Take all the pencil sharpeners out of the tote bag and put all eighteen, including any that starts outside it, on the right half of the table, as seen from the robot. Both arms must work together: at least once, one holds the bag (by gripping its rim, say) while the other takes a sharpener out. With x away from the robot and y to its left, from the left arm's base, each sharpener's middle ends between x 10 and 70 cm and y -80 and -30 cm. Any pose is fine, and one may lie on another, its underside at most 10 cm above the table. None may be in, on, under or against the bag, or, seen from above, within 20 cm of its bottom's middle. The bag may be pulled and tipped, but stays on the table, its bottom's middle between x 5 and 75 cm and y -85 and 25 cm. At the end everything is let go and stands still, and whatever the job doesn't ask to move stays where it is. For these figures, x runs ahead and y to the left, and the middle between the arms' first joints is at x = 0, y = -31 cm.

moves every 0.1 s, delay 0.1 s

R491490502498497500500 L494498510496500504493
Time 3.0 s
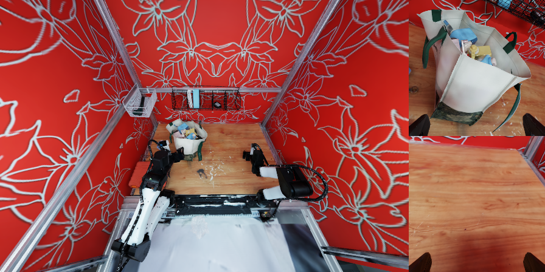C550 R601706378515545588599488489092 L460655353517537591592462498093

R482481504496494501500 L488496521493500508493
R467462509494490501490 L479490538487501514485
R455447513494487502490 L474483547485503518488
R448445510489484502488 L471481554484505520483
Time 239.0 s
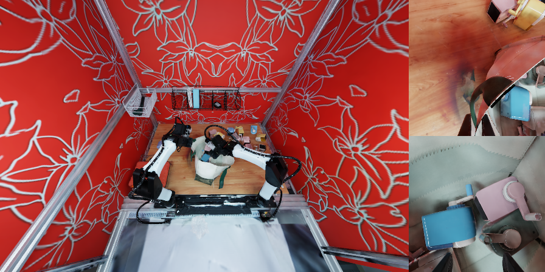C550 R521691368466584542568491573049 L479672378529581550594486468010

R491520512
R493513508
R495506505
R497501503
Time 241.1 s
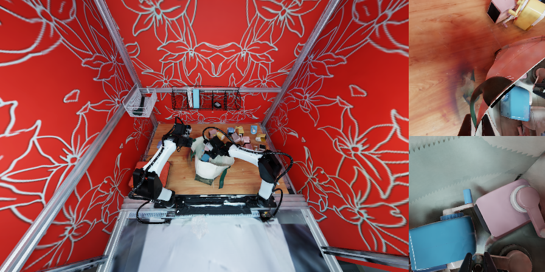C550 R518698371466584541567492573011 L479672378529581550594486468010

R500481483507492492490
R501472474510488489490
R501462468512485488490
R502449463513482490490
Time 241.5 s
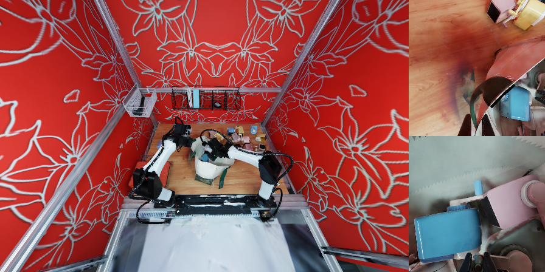C550 R518697366470586541561484578011 L479672378529581550594486468010

R505442462513481490490
R509437459510481494490
R511433458506482497490
R516429460502485502490
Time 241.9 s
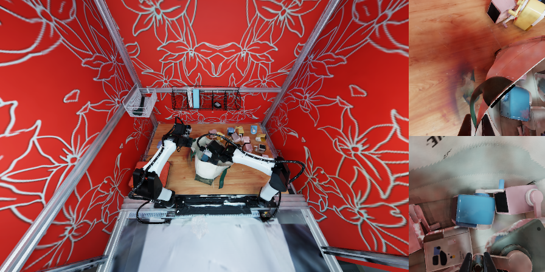C550 R518683354469585542542473586011 L479672378529581551594486468010

R520428461498487506490
R525430462494492510490
R529433462491495512490
R535436466489502512490
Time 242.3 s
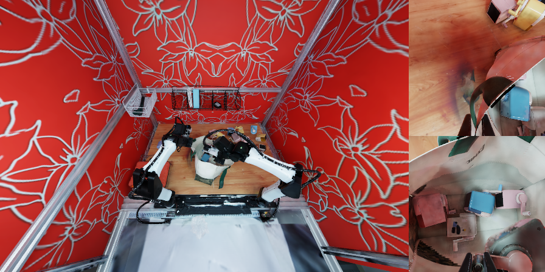C550 R523662345459583538535475590010 L479672378529581551594486468010

R541438471488508512491
R550444478488517511490
R556450482488524509490
R554461486489526507490
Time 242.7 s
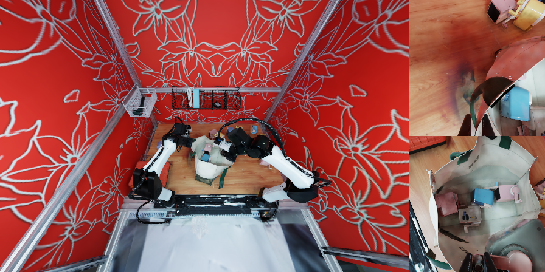C550 R535643339453581536546487588010 L479672378529581551594486468010

R550469488490526506491
R534483490492518503491
R521492492495511502491
R511496494498506501491
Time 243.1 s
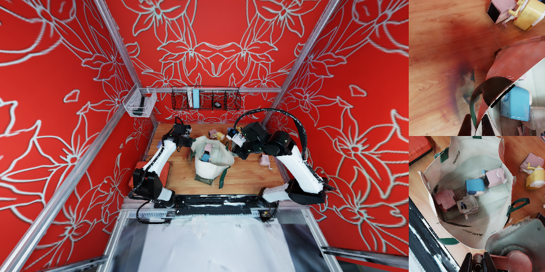C550 R547634336458582538564497577010 L479672378529581551594486468010

R507496496500504502491
R505494498501503502491
R504493498501502502491
R504494498
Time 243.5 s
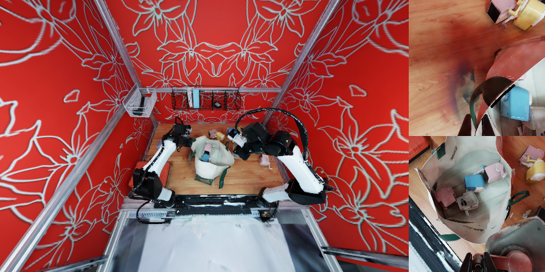C550 R548635336460583538567499574010 L479672378529581551594486468010

R503494499
R502494499
R501496500
hold
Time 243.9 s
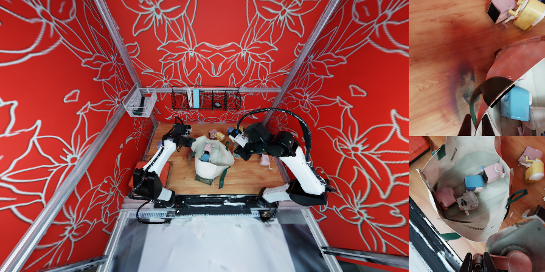C550 R549633335459582539567499574010 L479672378529581551594486468010

hold
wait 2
R511501508500505500491
R523501515501511500491
R541502525501520501491
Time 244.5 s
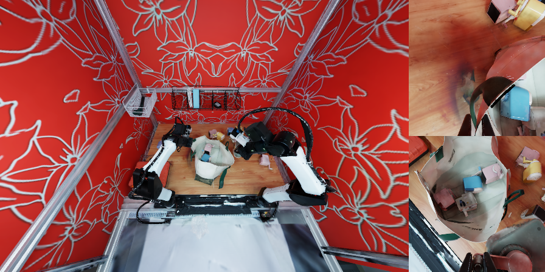C550 R551633336460582541570499571010 L479672378529581551594486468010

R553503529501525500491
R559514533500528500491
R559525535499528500491
R552543533497525499491
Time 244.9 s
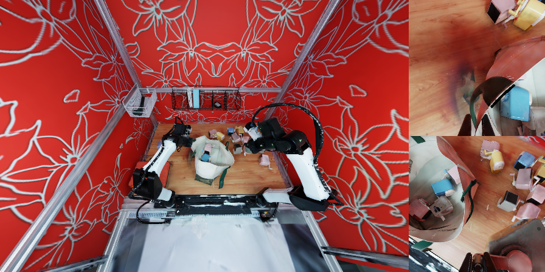C550 R569634345474582552588499547010 L479672378529581551594486468010

R544550534498521500491
R534556532499517500491
R530558532501515501491
R524556530503513501491
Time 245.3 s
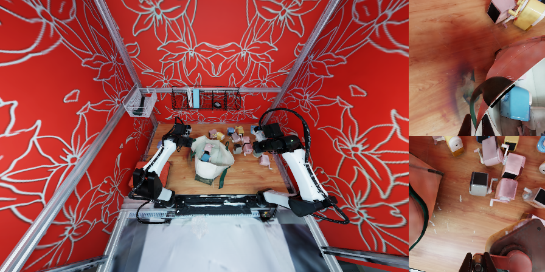C550 R586653352490587549598499521010 L479672378529581551594486468010

R521552529504512501491
R514547526505512500491
R510544523506513500491
R506541519506512500491
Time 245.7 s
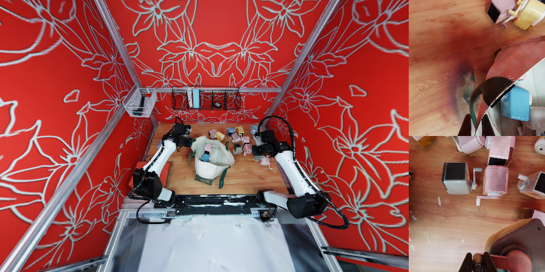C550 R592672357498588547600498507010 L479672378529581551594486468010

R503538517506512501491
R501529515506509501491
R500522514506506501491
R498520513505503500491
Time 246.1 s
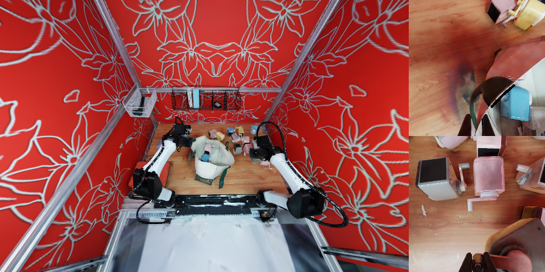C550 R594685360504587549600498496010 L479672378529581551594486468010

R497521511503501500491
R497524509
R497526508
R497521505500500500532
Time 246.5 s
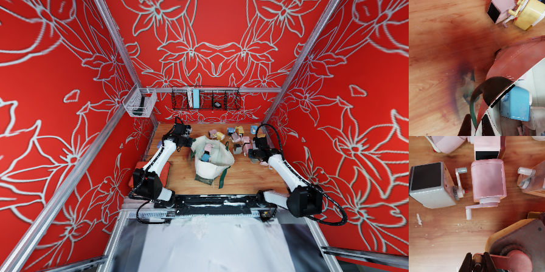C550 R594689362504585552600499494010 L479672378529581551594486468010

R498516503499500499532
R498509502500500500522
R497510500
R497511497
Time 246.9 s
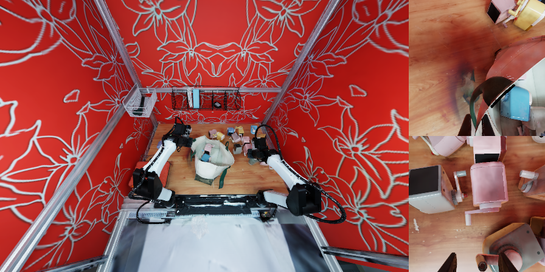C550 R594691364505584554600499493041 L479672378529581551594486468010

R497512496497499500500
R497499492497499500500
R497483489497499500500
R498462488498496500500
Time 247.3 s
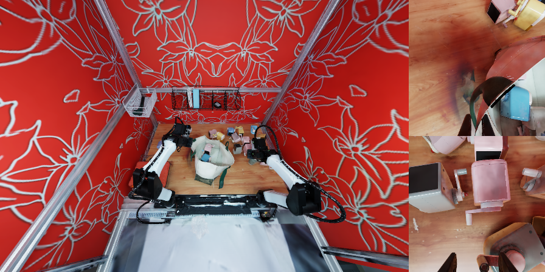C550 R594692363505585552600499493041 L479672378529581551594486468010

R498442489499493500500
R490429488498485500500
R481428483494479499500
R464438475489474498500
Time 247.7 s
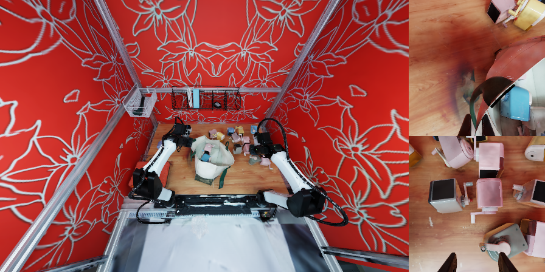C550 R593673364502583555600498499041 L479672378529581551594486468010

R451450470485471497500
R440465464483470497506
R439472461484471496506
R436479460486471496514
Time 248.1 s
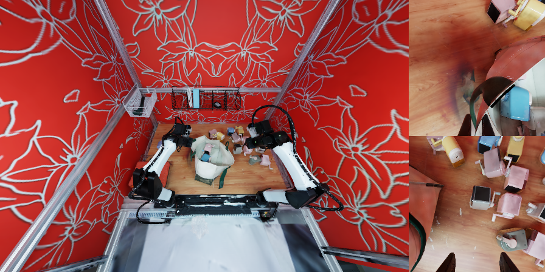C550 R579654362490585552597497523043 L479672378529581551594486468010

R435484461489471497511
R435491464491472497518
R436495467493473498513
R444496472495477498515
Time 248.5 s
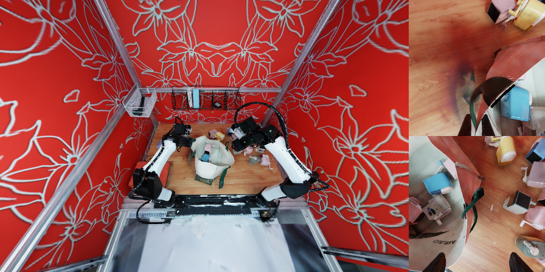C550 R556646354478589540585497553063 L479672378529581551594486468010

R453496477497480499509
R474497484497487499500
R490498489497492499500
R501499492497496499500
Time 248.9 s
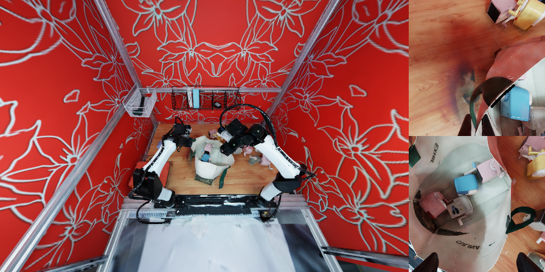C550 R539645348471590533571497570078 L479672378529581551594486468010

R502499493498497499500
R502499494498497500500
R502499494498497500500
R501499495498497500500
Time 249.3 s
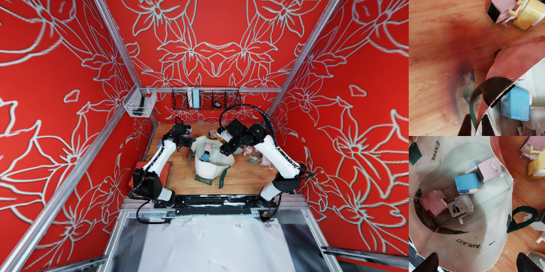C550 R539646348471590532571498571078 L479672378529581551594486468010

R501498496
R501498498
hold
hold
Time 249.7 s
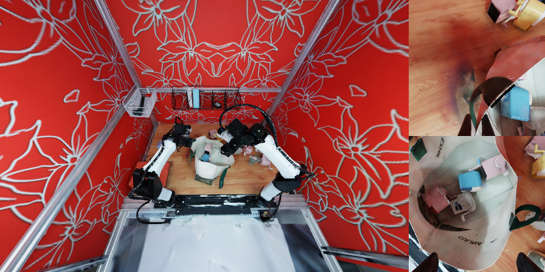C550 R539645346470591530569499573078 L479672378529581551594486468010

hold
hold
R496511501496506499511
R493521501492512499511
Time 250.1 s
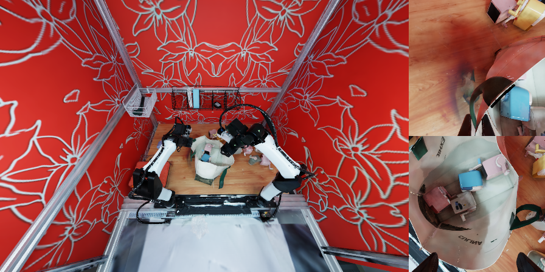C550 R539645346470591530569499573080 L479672378529581551594486468010

R487541502485522497508
R482558502480530495500
R477568503479537494500
R475570504480542494500
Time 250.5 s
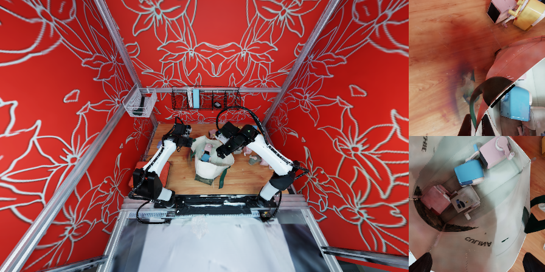C550 R535656346479596520581505559091 L479672378529581551594486468010

R476568503484545494500
R477567503487547494500
R477567502490548493500
R478567503492548493500
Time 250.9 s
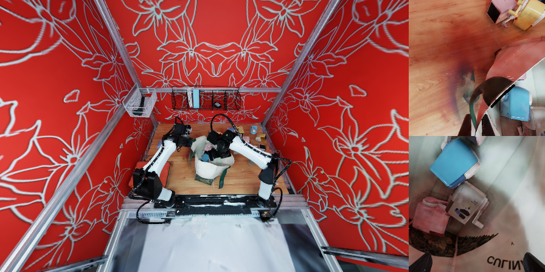C550 R527677346493600507598505521091 L479672378529581551594486468010

R481561503495544493500
R485555502497540494500
R492535502500528495500
R498519501501518497500
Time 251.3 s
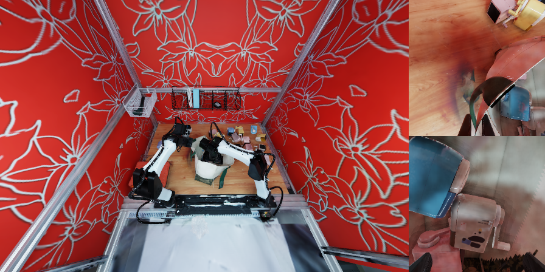C550 R519695346501600501598499483091 L479672378529581551594486468010

R502509501501510497500
R505507499501506496500
R506506499501504496500
R506506499501503496500
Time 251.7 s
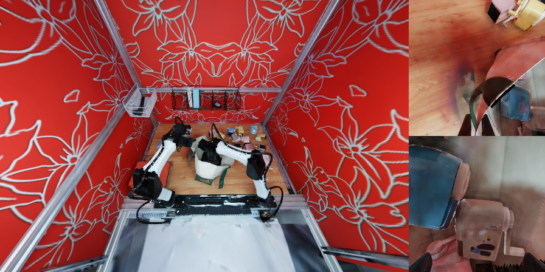C550 R517697347500600501596500473091 L479672378529581551594486468010

R506506499501502496500
R505505499500501497500
R503503499
R502502500
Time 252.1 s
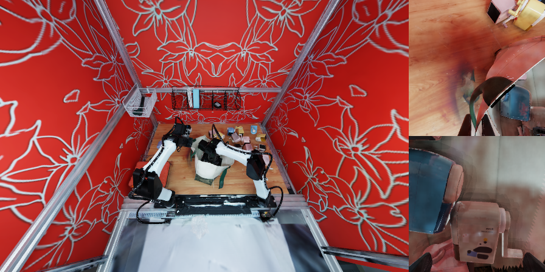C550 R518698346503600502595498470091 L479672378529581551594486468010

R502501500
R501501499
R501501499
R501501499
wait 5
R502509499500499499500
R504519499499498499500
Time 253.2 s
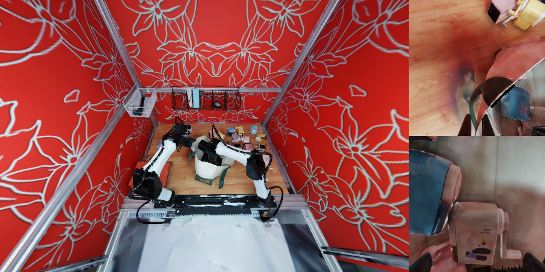C550 R519698346504600502595497470091 L479672378529581551594486468010

R503525501
R498525504
R494522507502499503500
R496523506502499502500
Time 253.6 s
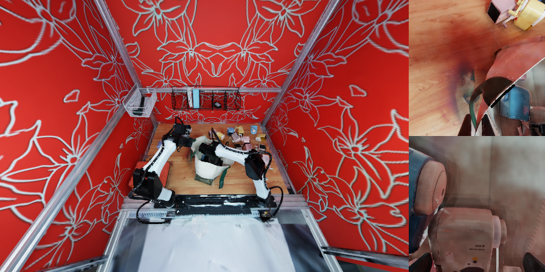C550 R521706345506600500596494471091 L479672378529581551594486468010

R497516505
R496507506502500503500
R495501507502500503500
R496501506502500502500
